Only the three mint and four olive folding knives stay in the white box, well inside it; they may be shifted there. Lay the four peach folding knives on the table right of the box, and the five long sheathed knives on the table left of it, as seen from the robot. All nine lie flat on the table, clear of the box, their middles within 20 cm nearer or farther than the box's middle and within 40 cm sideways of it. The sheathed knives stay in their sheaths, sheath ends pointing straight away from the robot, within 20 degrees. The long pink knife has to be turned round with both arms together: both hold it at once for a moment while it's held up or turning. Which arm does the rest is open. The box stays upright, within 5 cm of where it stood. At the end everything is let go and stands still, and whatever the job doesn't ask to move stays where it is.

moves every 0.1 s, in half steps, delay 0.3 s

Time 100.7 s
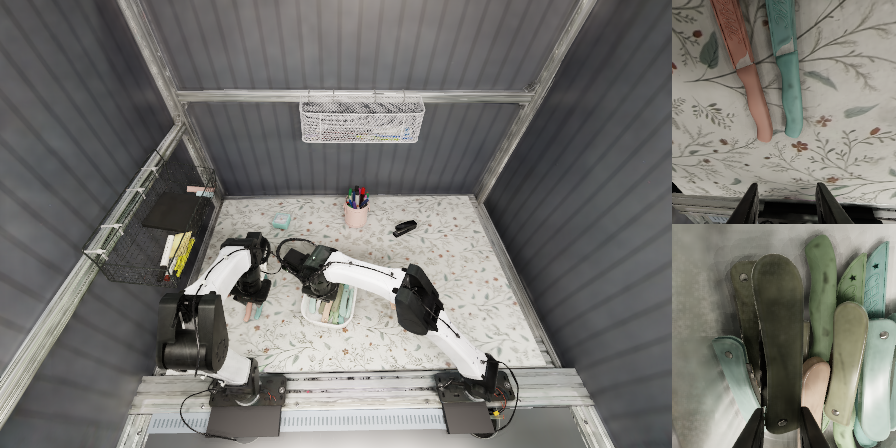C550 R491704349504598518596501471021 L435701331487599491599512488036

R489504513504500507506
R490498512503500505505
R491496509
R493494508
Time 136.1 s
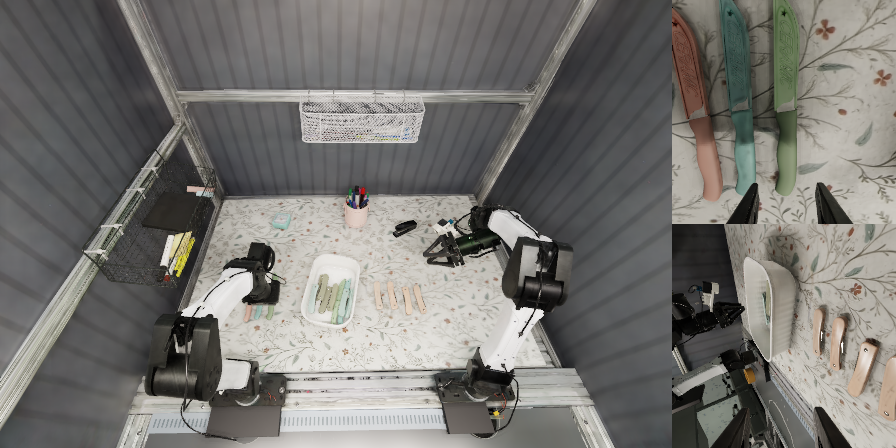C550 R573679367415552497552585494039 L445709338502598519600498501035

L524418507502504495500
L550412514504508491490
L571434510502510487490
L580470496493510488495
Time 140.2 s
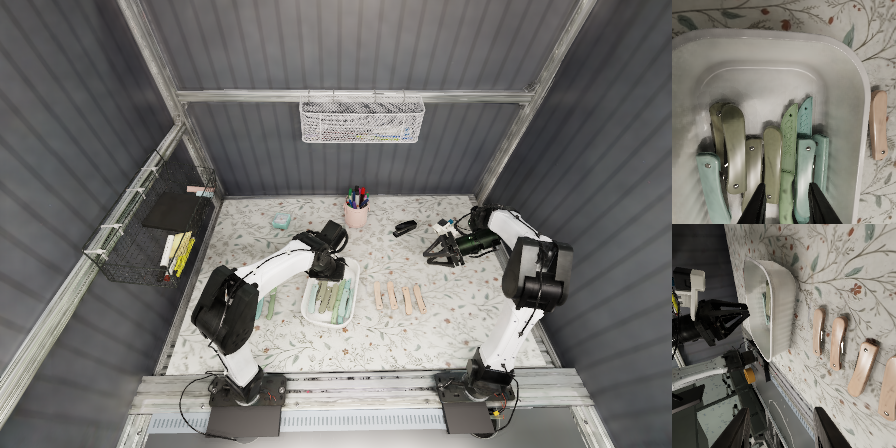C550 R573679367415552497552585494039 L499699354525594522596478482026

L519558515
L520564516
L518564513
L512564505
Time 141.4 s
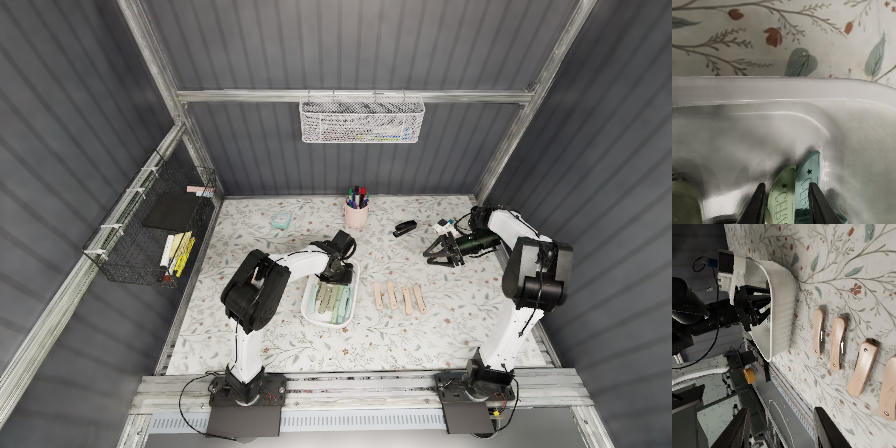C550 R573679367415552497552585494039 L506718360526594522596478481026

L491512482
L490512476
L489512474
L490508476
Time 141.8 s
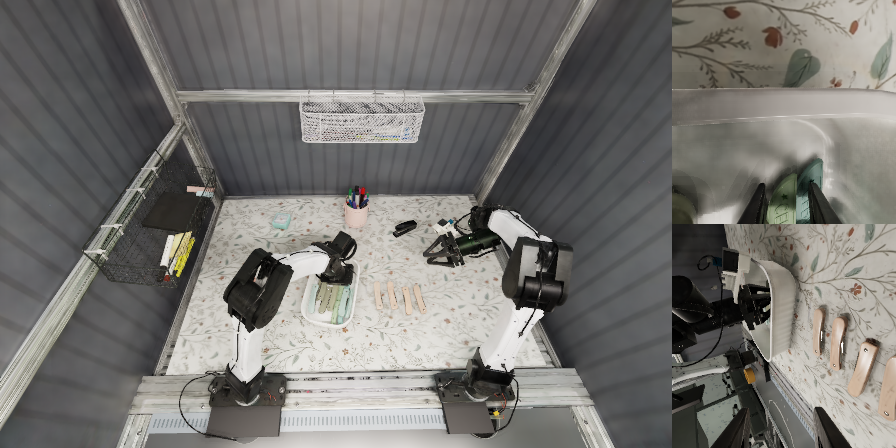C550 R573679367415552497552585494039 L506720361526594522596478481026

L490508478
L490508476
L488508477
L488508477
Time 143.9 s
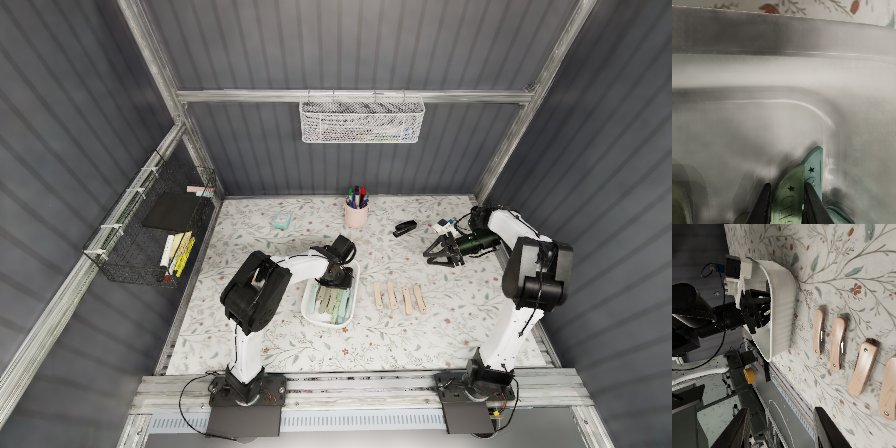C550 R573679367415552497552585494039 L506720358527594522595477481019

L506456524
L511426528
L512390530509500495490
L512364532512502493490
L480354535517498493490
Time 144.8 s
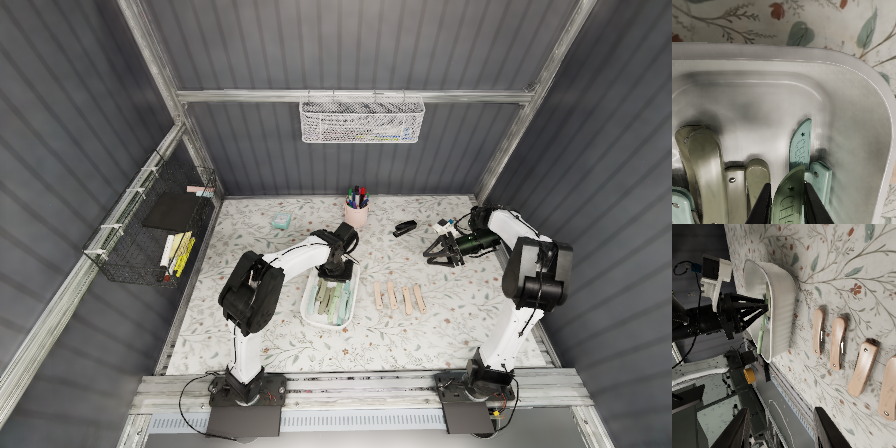C550 R573679367415552497552585494039 L502706355520597513597483483019

L420470536520494503490
L420468541522494504490
L420464545525494505490
L419462548527494504490
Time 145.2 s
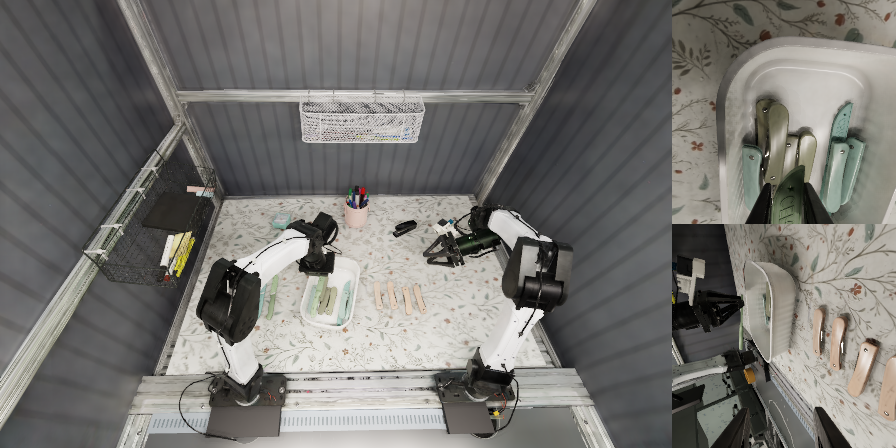C550 R573679367415552497552585494039 L487700356516598514599486490019

L417464549527494504490
L416468547528496506490
L421484547526496506490
L426502548527496508490
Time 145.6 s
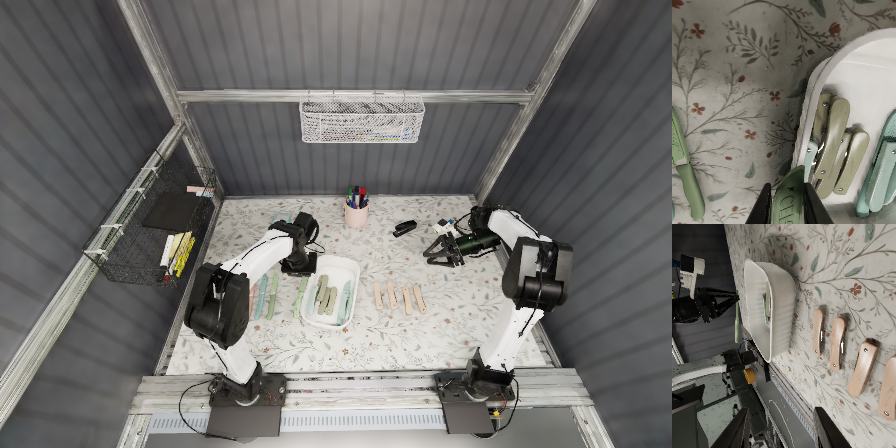C550 R573679367415552497552585494039 L473700356510599514599491496019

L432510552529496507490
L453528557531496506490
L472538562533498503490
L486548567533500503490
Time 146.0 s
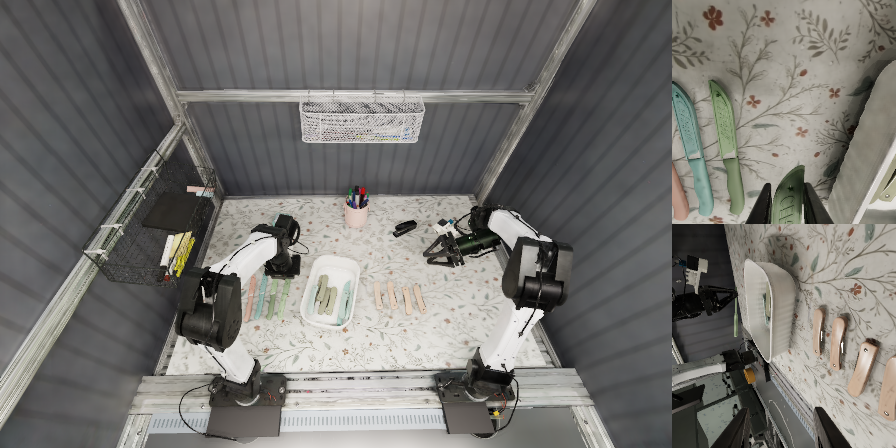C550 R573679367415552497552585494039 L459704354504599512600496501019

L494546569532500501490
L496542573532500501490
L498526573531500499490
L500518572531500499490
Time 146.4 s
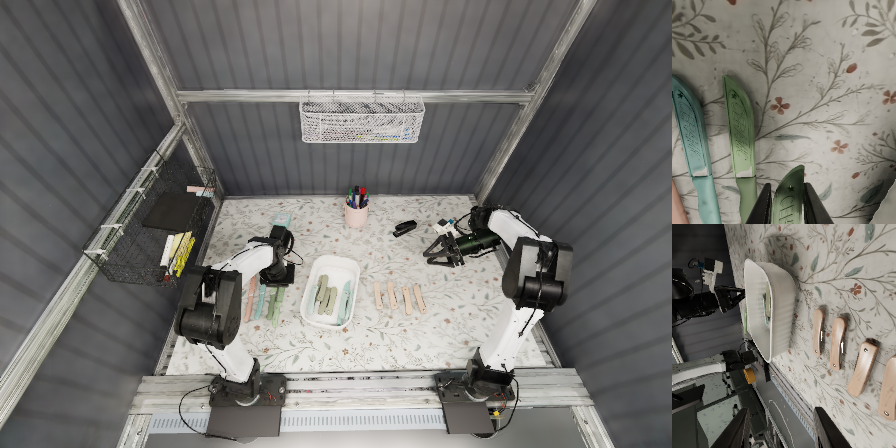C550 R573679367415552497552585494039 L454714353501599512600499502019

L499502571531500499518
L497496563529500498518
L497496554524500498516
L501494554521500498500
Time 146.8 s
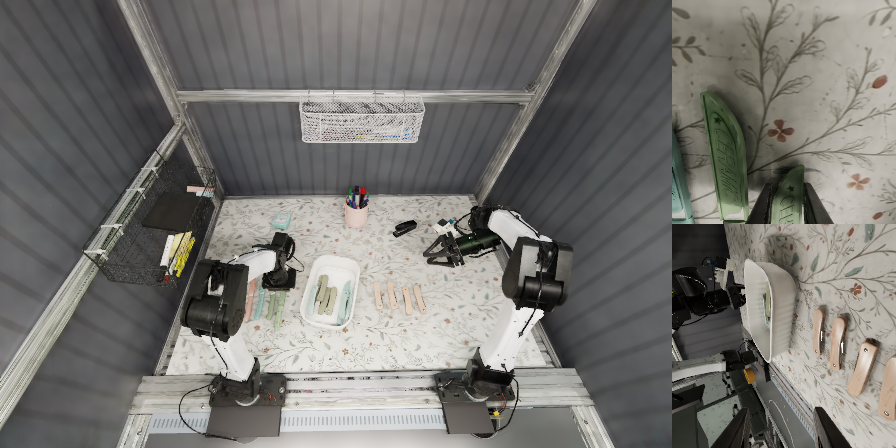C550 R573679367415552497552585494039 L454721354501599515600499502019

L503494553523500497500
L503494553523500497500
L503474553523500497500
L503454553523500497500
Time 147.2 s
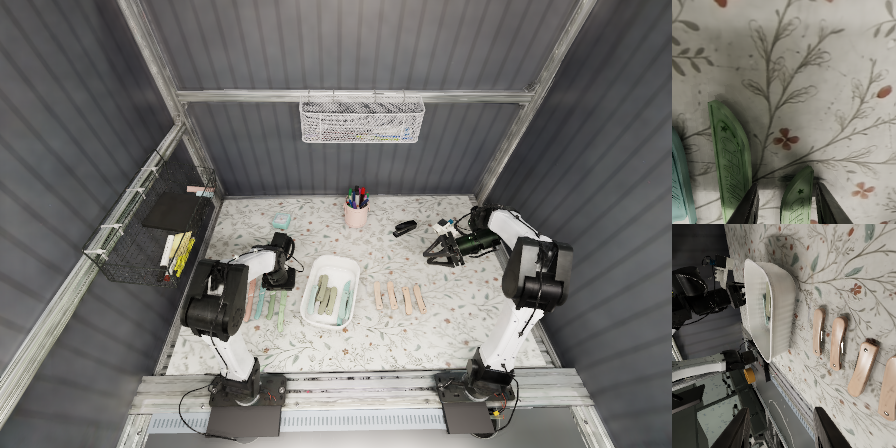C550 R573679367415552497552585494039 L453721355500599516600500502035

L509408552522502495500
L517364552522504495500
L517372557526504493493
L536370546528506492493
L555380523519508492500
L580404514515510490500
L594422518520510487500
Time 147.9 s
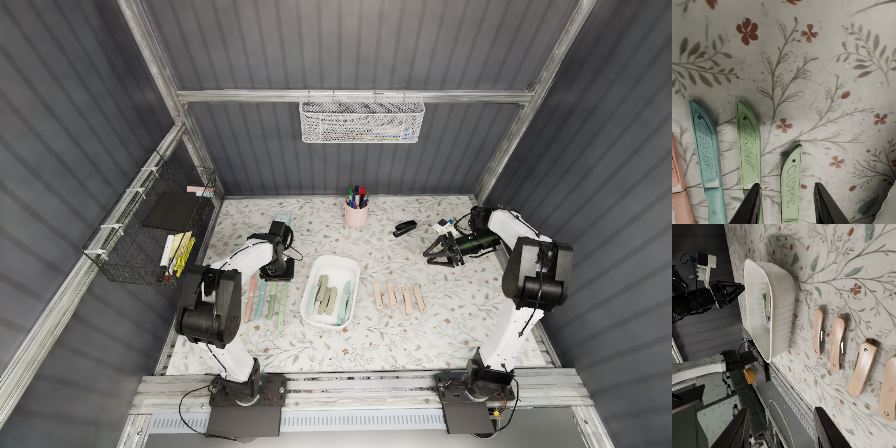C550 R573679367415552497552585494039 L454709358500598519600499502031

L594446515519506485500
L570458524520502487500
L573458531522500486500
L585460536523500483500
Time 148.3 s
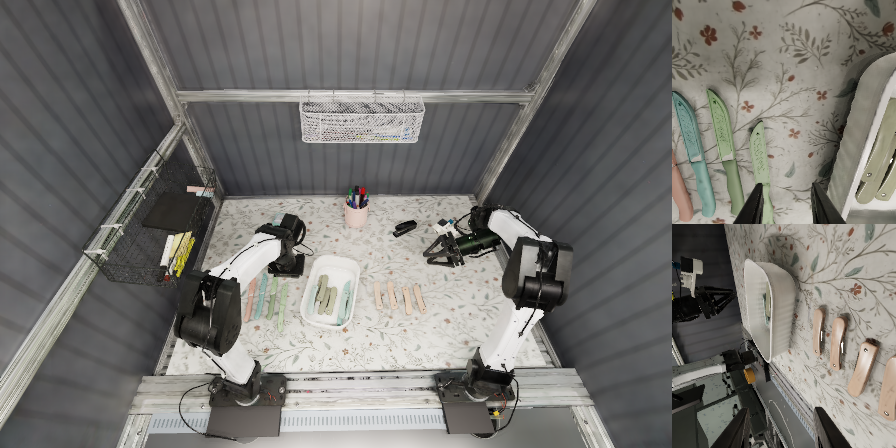C550 R573679367415552497552585494039 L465700355503599516600498494029

L599462533525502482500
L583466537523502483500
L583472537520500482500
L591472540522500482500
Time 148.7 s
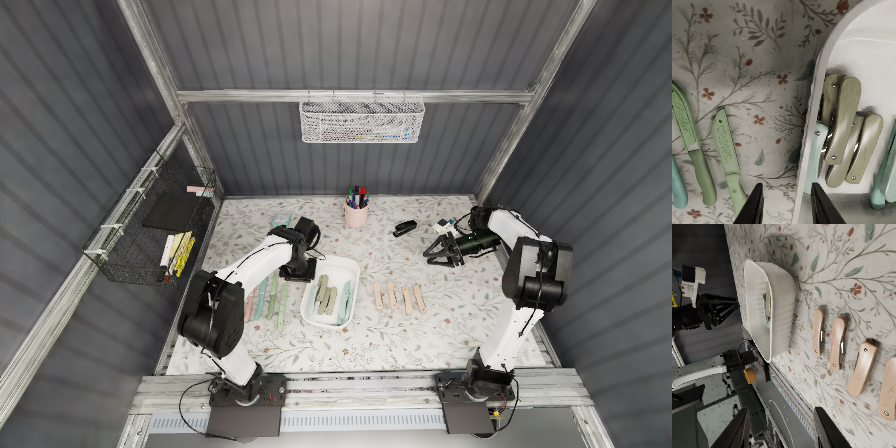C550 R573679367415552497552585494039 L474699351506599515599496490029

L602470538521502480500
L592470537524504481500
L583472542524500481500
L574476542522498482500
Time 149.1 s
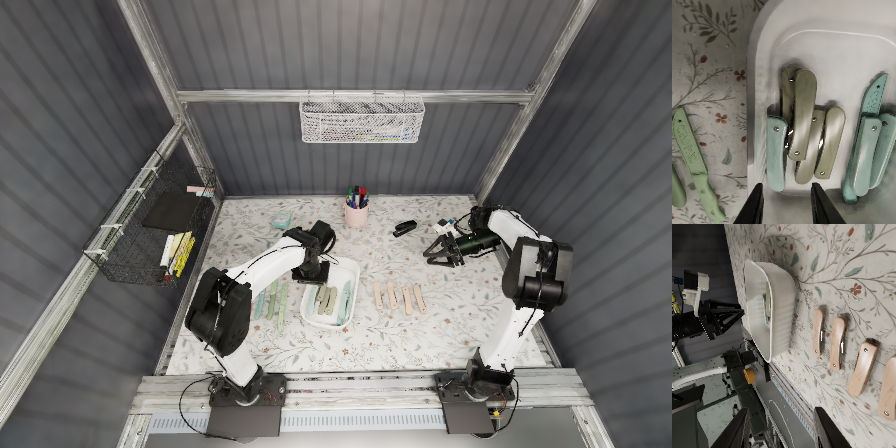C550 R573679367415552497552585494039 L484699348508599514599494487029

L574478545522498482500
L571478544522500482500
L567474546524500481500
L561472547523498479500
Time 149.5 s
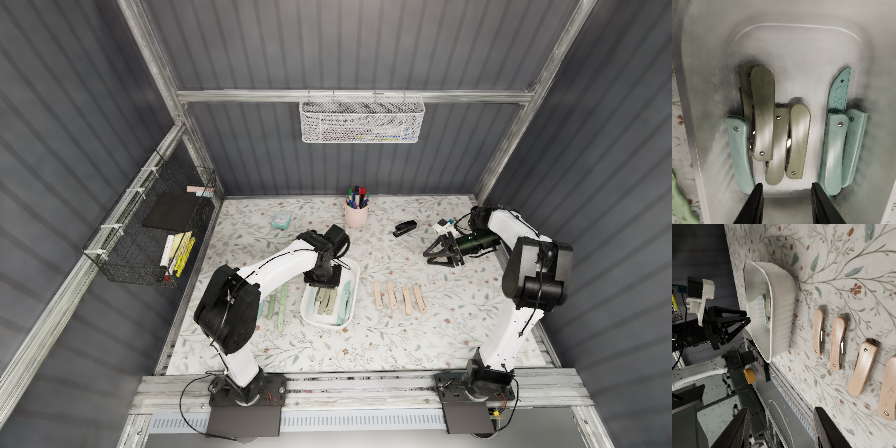C550 R573679367415552497552585494039 L492700346510599514598493484029

L558470549523498479500
L558470549521498480500
L558472546522498482500
L560472545522500482500
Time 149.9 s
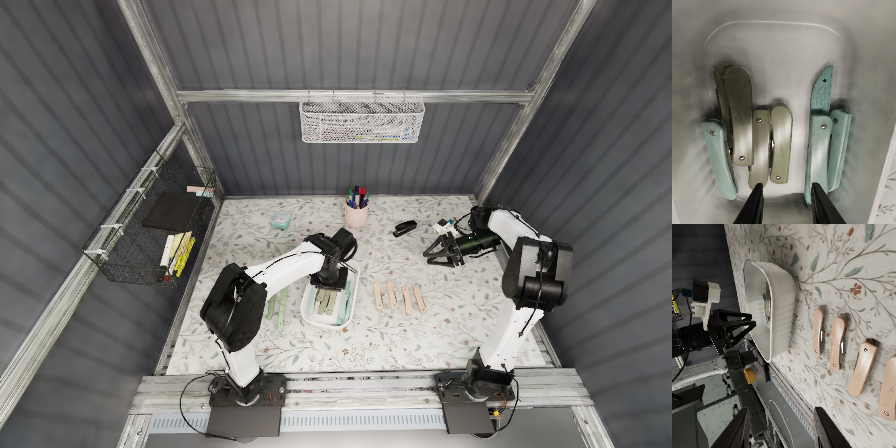C550 R573679367415552497552585494039 L497702346511598514598492483029

L553470544522500482500
L548468547522498482500
L542468550522498482500
L542468548520498482500
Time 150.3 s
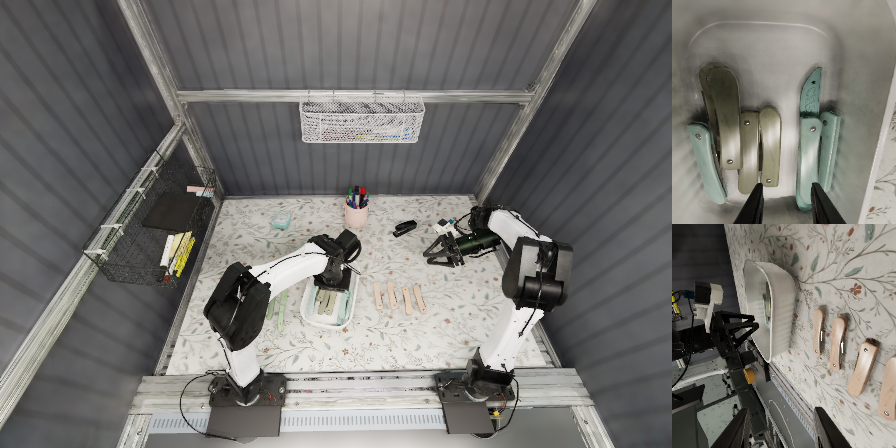C550 R573679367415552497552585494039 L499703345511598514598491483029

L542468548520498482500
L542468548520498482500
L536472542518498483500
L526480532514500488500
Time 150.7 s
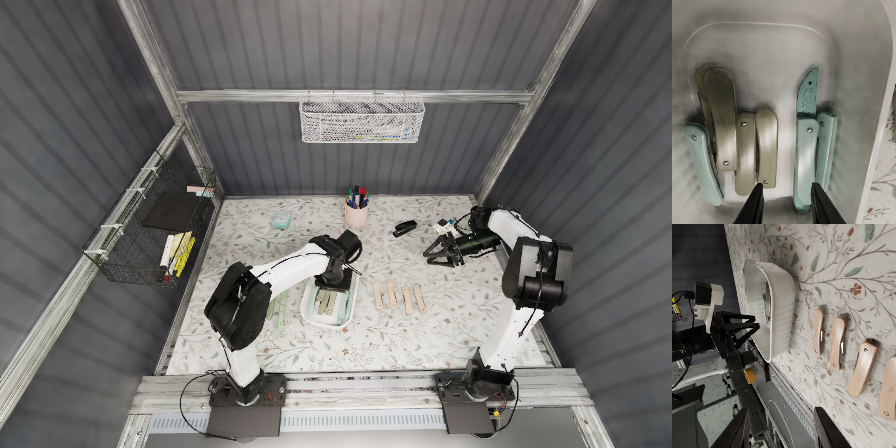C550 R573679367415552497552585494039 L500703346512598514598491483029

L515488519510500493500
L508492511507500496500
L504496507
L502496504
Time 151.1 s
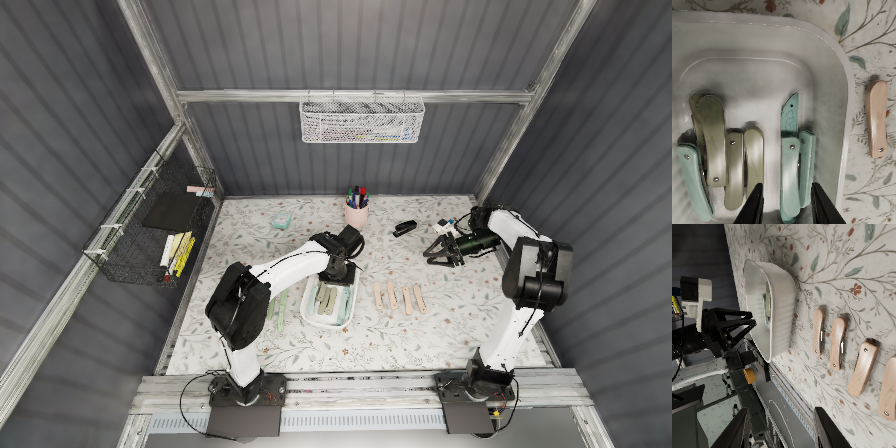C550 R573679367415552497552585494039 L504700350517596521598486483029

hold
hold
hold
L500528500500502504500
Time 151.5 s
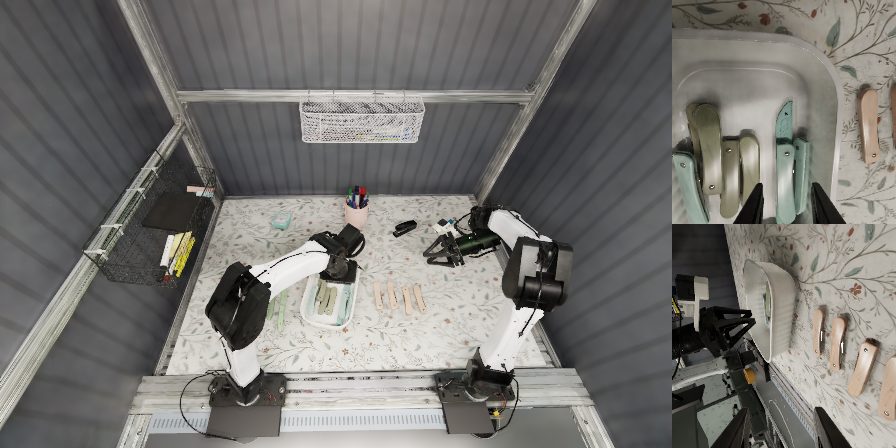C550 R573679367415552497552585494039 L506699352519596523597485482029

L501558502500502509500
L504580507499502507500
L499594507498502508500
L496582509
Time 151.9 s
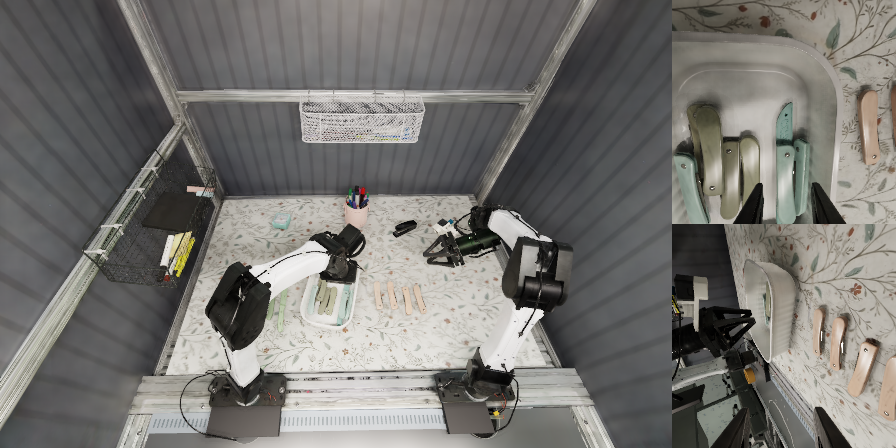C550 R573679367415552497552585494039 L506700352519595524597485482029

L498560510
L500548509
L498544505
L496544500
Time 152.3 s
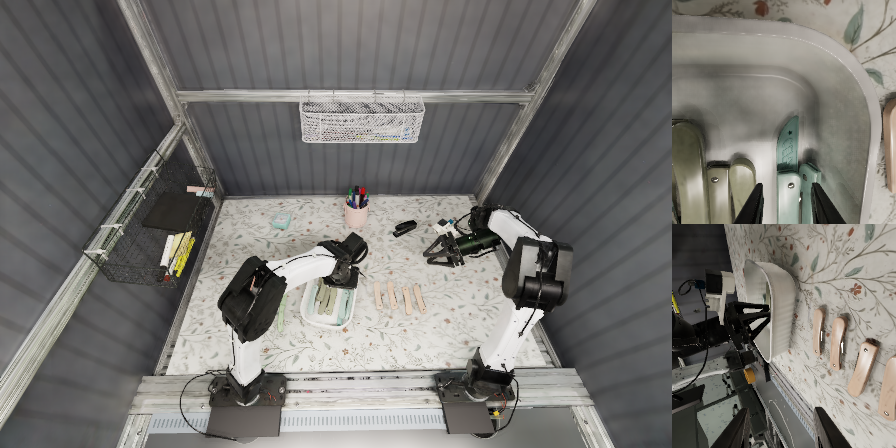C550 R573679367415552497552585494039 L507711353516596523598488482029

L492544498
L492540498496502505500
L492540498496502505500
L492540498496502505500
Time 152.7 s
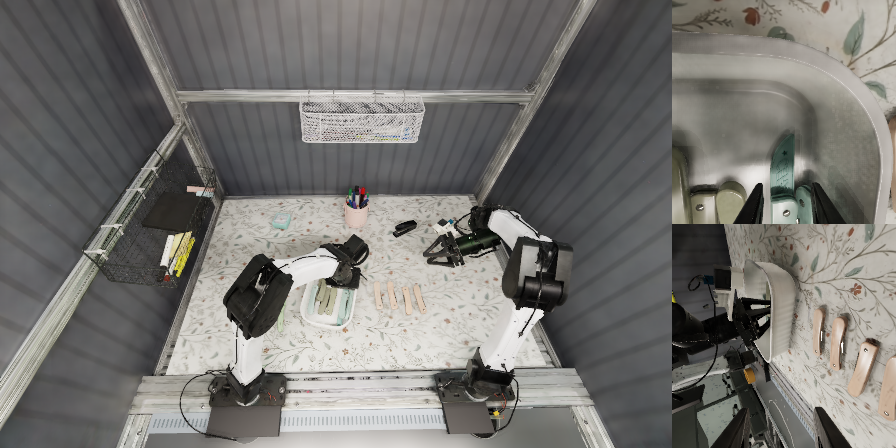C550 R573679367415552497552585494039 L509715355517595525597487482029

L492536498
L488530495
L490524494
L489522492
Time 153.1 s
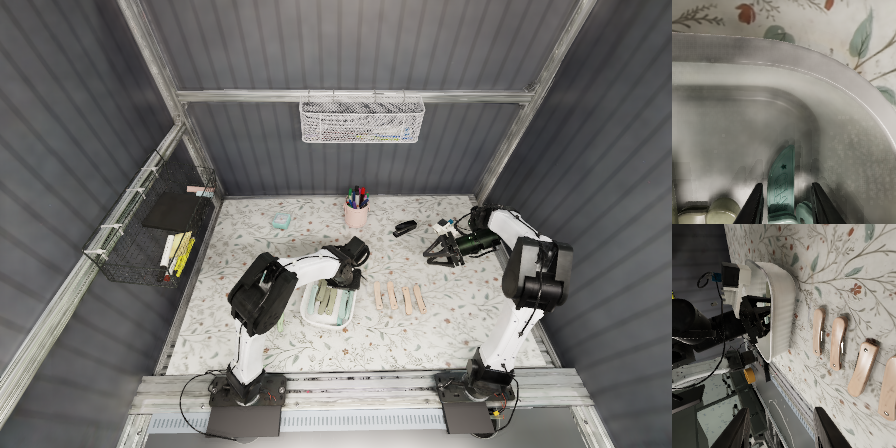C550 R573679367415552497552585494039 L509718356517595525597487482029

L489522492
L489522492
L489520492
L490516494
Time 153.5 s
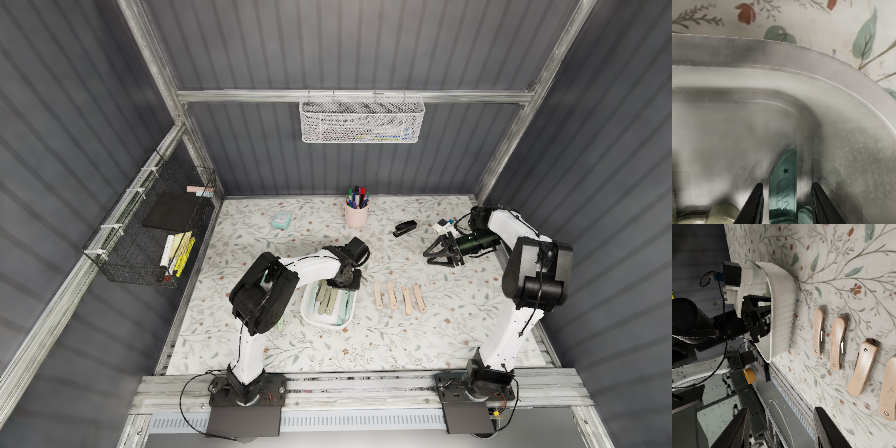C550 R573679367415552497552585494039 L509718356517595525597488481029

L494508497
L494506497
L494504497
L494504497498498501471
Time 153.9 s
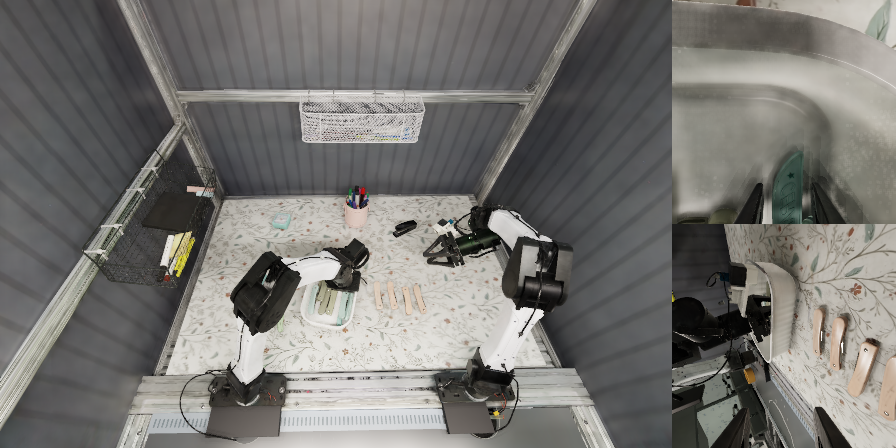C550 R573679367415552497552585494039 L509720356516596524597488481029

L494504497498498501471
L495504496498498501482
L498504496498500501482
L497504495498500501482
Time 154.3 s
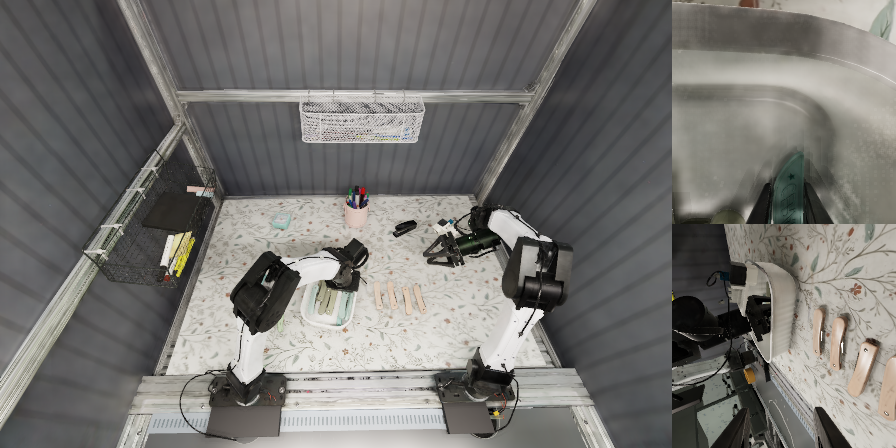C550 R573679367415552497552585494039 L508720356516596524597488481018

L498496501
L499490507
L500482513
L503476519
L504472516500500484490
L507470512501502468490
L509466509504504452490
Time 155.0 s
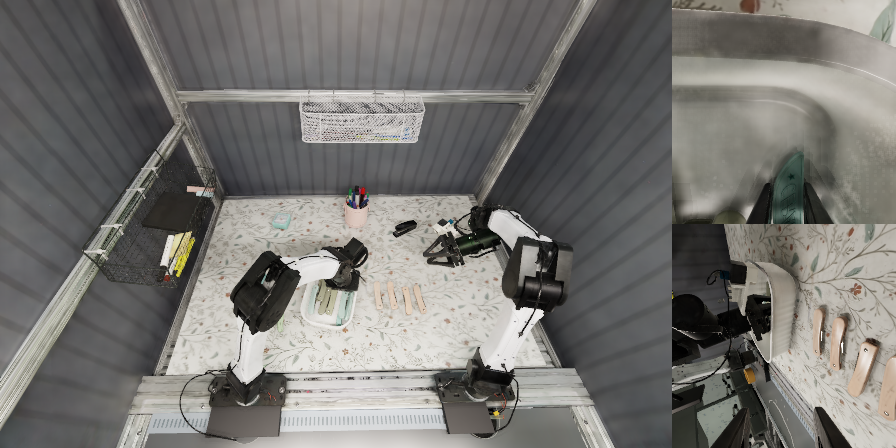C550 R573679367415552497552585494039 L508720356516596523597488481018

L511462508505506445490
L514458506507506442490
L522456507508508439490
L524452507510508438490
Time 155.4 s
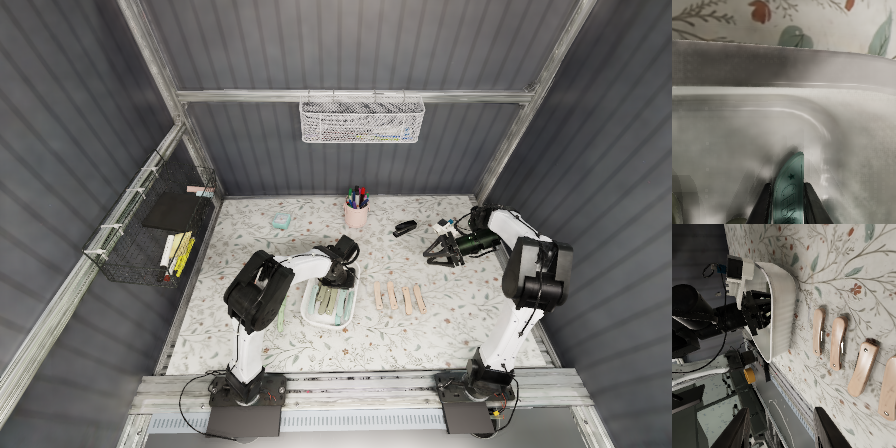C550 R573679367415552497552585494039 L507720357529593522595475482018

L525450509510510438490
L528448510512510437490
L528446510514510436490
L529448512513508452490
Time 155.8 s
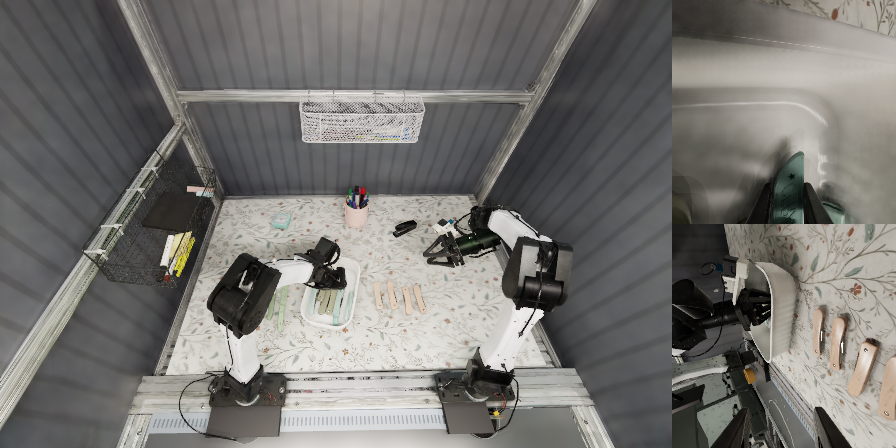C550 R573679367415552497552585494039 L507719357552583521585451482018

L529452512513508468490
L525434514512504498490
L521416514509502518490
L518406513510500536490
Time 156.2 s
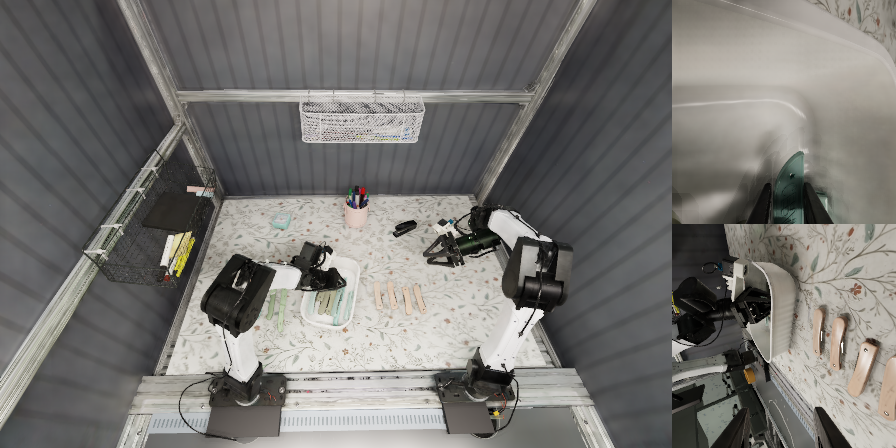C550 R573679367415552497552585494039 L508717356571568521571432481018

L516398514512500544490
L506424503507498551490
L493454495501494556490
L485468490498494560490
